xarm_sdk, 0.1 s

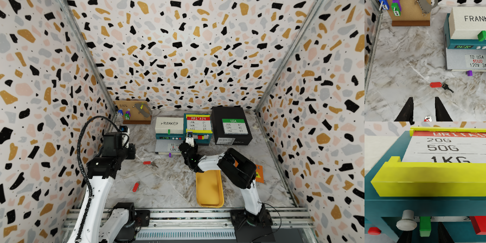R 422 -5 81, 95 -4 -30, -4 -100 1, 32. L 269 303 248, 70 0 -72, 0 -100 0, 27. Camera -100 59 905, 63 -2 -78, -1 -100 2
right.set_servo_cartesian([422.0, -5.2, 80.7, 177.5, -72.4, -0.1])
right.set_gripper_position(290)
left.set_servo_cartesian([269.1, 303.2, 248.2, 179.9, -44.1, 0.2])
left.set_gripper_position(246)

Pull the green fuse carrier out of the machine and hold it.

right.set_servo_cartesian([428.7, -2.9, 88.0, 180.9, -73.5, -2.2])
right.set_gripper_position(287)
left.set_servo_cartesian([269.0, 303.2, 248.1, 179.9, -44.0, 0.2])
left.set_gripper_position(247)
